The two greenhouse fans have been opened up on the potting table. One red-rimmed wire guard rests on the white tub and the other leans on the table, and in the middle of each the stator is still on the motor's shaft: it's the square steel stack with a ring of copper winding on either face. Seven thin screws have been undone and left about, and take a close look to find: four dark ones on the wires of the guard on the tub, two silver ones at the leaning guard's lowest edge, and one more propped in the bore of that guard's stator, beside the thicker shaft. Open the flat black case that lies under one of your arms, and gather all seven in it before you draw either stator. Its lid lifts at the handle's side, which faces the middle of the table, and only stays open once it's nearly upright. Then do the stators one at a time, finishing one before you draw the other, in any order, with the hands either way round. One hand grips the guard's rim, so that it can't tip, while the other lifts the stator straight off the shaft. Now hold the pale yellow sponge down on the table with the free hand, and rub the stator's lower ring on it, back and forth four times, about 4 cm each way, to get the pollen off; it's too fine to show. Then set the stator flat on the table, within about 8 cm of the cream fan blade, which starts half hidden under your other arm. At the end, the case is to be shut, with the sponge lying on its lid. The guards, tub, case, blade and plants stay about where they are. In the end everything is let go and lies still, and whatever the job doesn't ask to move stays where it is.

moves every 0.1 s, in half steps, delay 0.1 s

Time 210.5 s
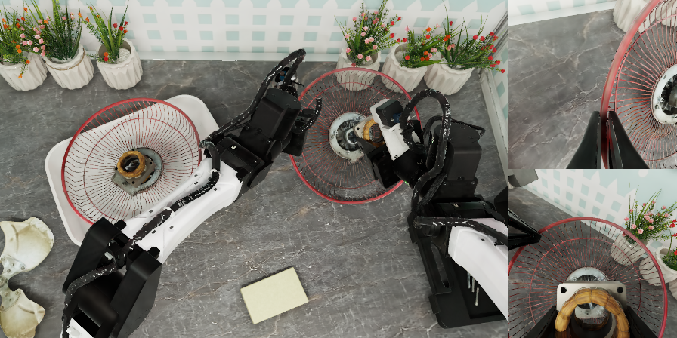C564 R556677354463545581583476550058 L522691368536560571592488463006

R501492506 L502498500500502500506
R501498504
R501500504 L502496502
R501498506 L502496502
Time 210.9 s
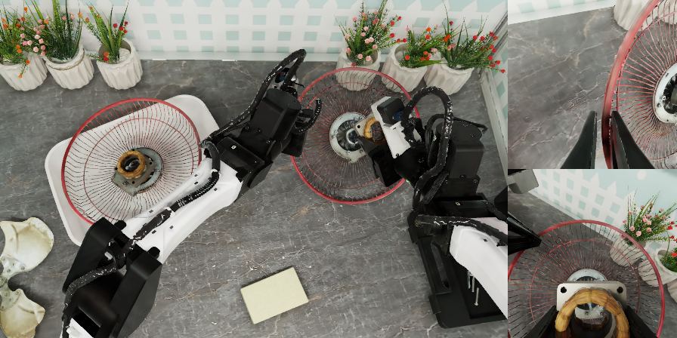C564 R556676354463545581583476551058 L521691368536561571592489463011

R501496506 L502496502
R501498506 L502496502
L502496502
R500510500 L502496502
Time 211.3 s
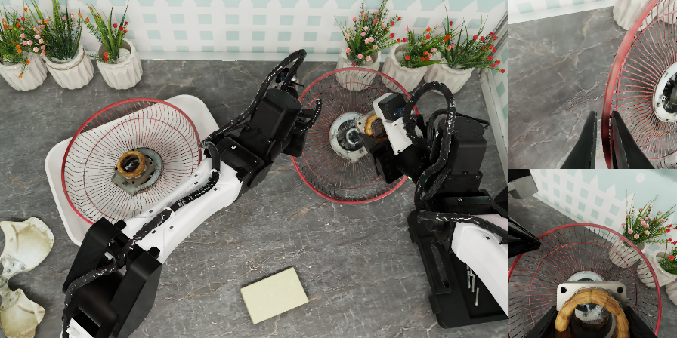C564 R556674354463545581583476551058 L522691368536561571592489463011

R500512498 L500496502
R500512500 L500496502
R500508500 L500496502
R500506502 L500496502
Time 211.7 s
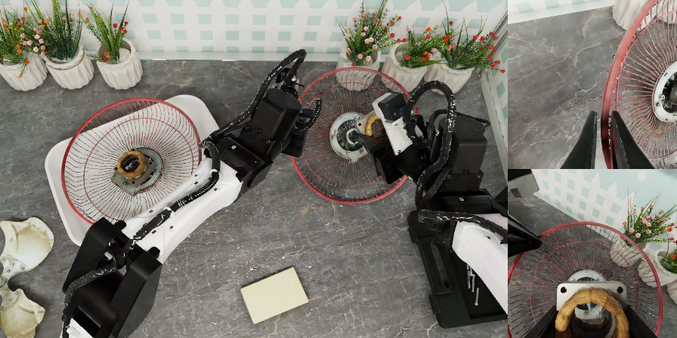C564 R556674354463546580582477552058 L522691368536561571592489463011

R500506502 L500496502
R500506502 L500496502
R500506502
R500506502
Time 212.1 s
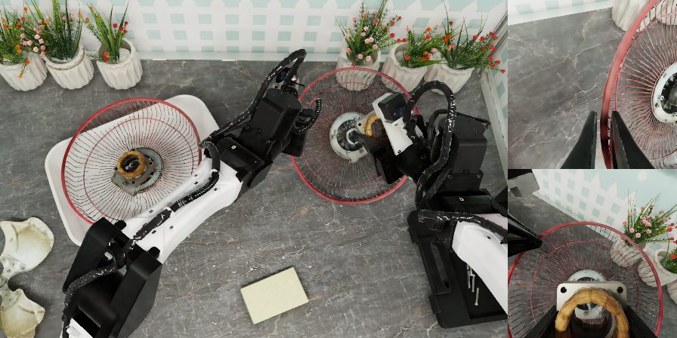C564 R556674354463546580582477552058 L522691368536560571592488463011

R500506502
hold
hold
hold
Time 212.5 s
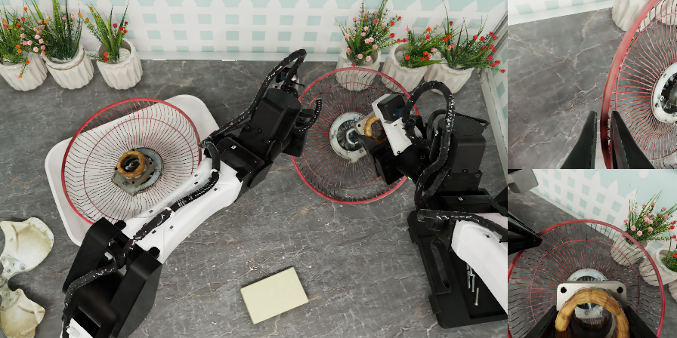C564 R556675354463547580582477552058 L522691368536560571592488463011

hold
L500496500500500500516
L500492500500500500516
L500490500502500500523
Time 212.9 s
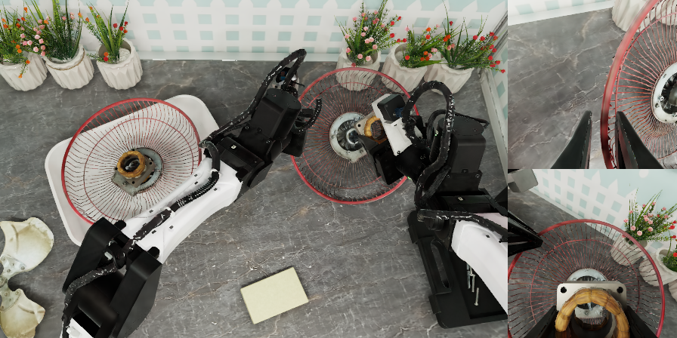C564 R556675354463547580582477552058 L522691368537560571592488463022

L500488500502500500516
L498468498504500497509
L498444498507500495500
L494420491509500492500
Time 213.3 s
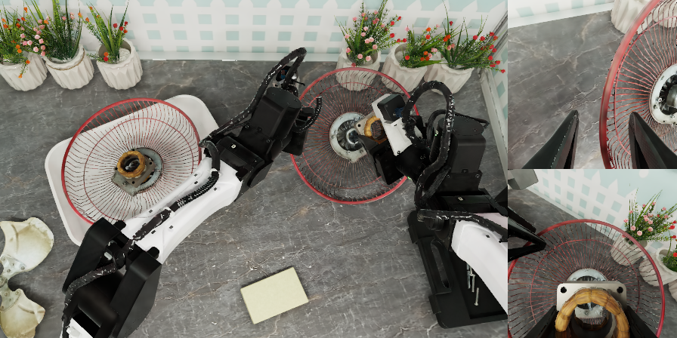C564 R556675354463547580582477552058 L522690368537560571592488462042

L491400485511500492500
L483404467509500492500
L476428450
L476470429493500497500
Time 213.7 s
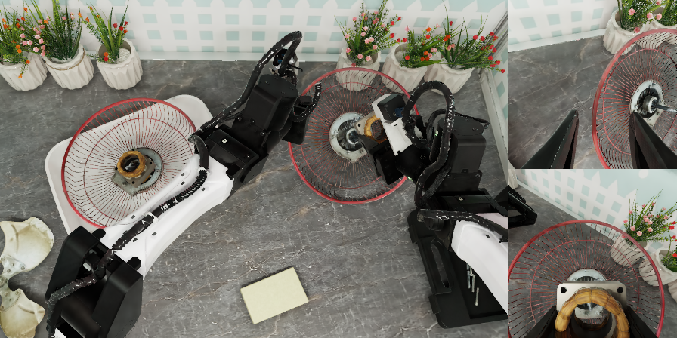C564 R556675354463547580582477552058 L520674366540553575591486462042

L480494420489502494500
R491500485498492498490 L481514416486502491495
R484502473495484495490 L490520410487504488495
R474504450490472492490 L498516409489504484494
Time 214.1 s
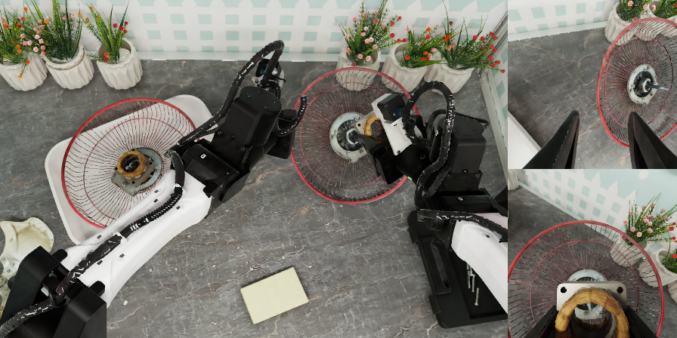C564 R556675354462546580582476553058 L514671356540555573591484463039

R466506429485462487490 L500510408488504482500
R459502414483454485490 L499506411488504482495
R455494405483450485490 L495506413488504482500
R452492403483448485490 L493510412488504482495
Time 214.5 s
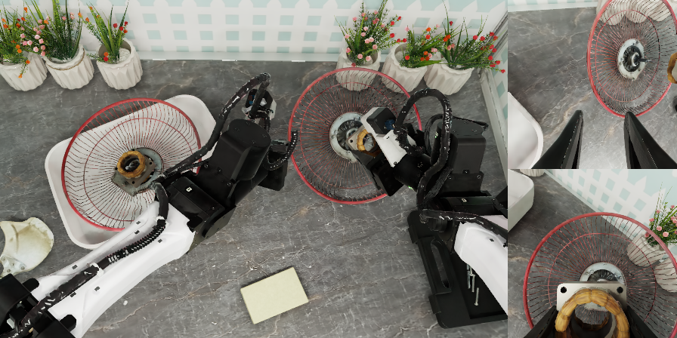C564 R552677347453553571571475566058 L512673342545557569589476462033

R450494402481446485490 L492516410487502484500
R451498398479446486490 L494518409485502485495
R450504392477444486490 L494518409485504485500
R445508385473444487490 L492520410485504485495
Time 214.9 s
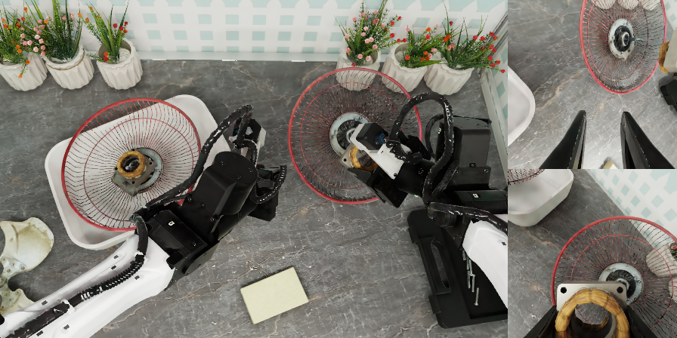C564 R548676339445560557552472580058 L510674329550557566587468462027

R443508379471442487490 L490522408485502485500
R443508377469442488490 L490524408483502487495
R447508374467442488490 L490524408483502487500
R450514369465442489490 L488524411481502487495
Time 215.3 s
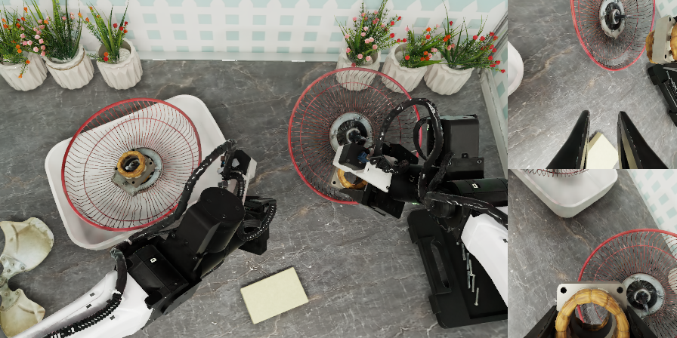C564 R541675330440568541529471591058 L508675315555557561584460462021

R451522365461444487490 L486526411481502487500
R452530361457444488490 L486528409482502489495
R454534358453444487490 L486530409480502490500
R458540358450446485490 L486536409480502492495
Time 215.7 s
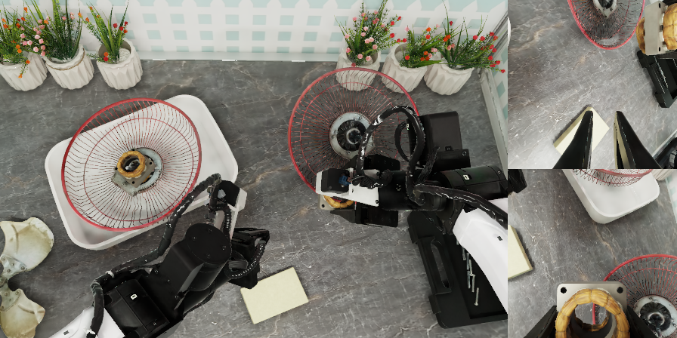C564 R534674321438575524503472596058 L506676302560557557580452464016

R461542355450450483490 L485542413480500492500
R465550356452454483490 L483566424481500496495
R470558359451458481490 L484580438483498497500
R479570372454466483490 L488594460487496498500
